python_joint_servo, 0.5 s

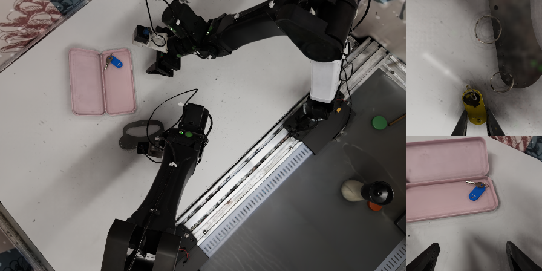R joints 23 113 60 14 -18 -14, 439 -52 55, 54 59 -60, 73 -69 -2, 82. L joints -57 102 57 -47 -10 -99, 179 77 14, 13 12 -98, 67 -74 0, 23. Camera 86 73 770, 11 -11 -99, -69 -73 0
right.servo_j([0.410, 1.980, 1.055, 0.250, -0.318, -0.243])
right.gripper.move(0.082)
left.servo_j([-0.992, 1.775, 1.001, -0.812, -0.168, -1.732])
left.gripper.move(0.023)

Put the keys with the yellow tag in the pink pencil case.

right.gripper.move(0.083)
left.servo_j([-0.988, 1.753, 1.109, -0.965, -0.164, -1.726])
left.gripper.move(0.008)
